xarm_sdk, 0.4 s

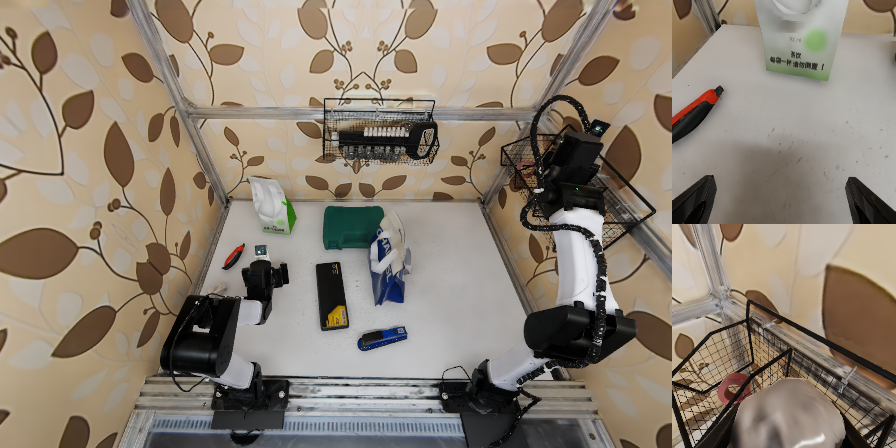R 439 -500 456, 69 -69 -23, -71 -71 1, 56. L 367 311 73, 85 14 -51, 16 -99 -2, 94. Camera -117 71 888, 64 1 -77, 1 -100 -1
right.set_servo_cartesian([439.1, -500.4, 456.0, 178.0, -76.9, -43.1])
right.set_gripper_position(503)
left.set_servo_cartesian([367.0, 311.4, 73.1, -178.3, -59.5, 7.5])
left.set_gripper_position(850)

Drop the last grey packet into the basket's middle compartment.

right.set_gripper_position(771)
left.set_servo_cartesian([353.0, 348.1, 73.8, -171.4, -47.4, -8.6])
left.set_gripper_position(842)
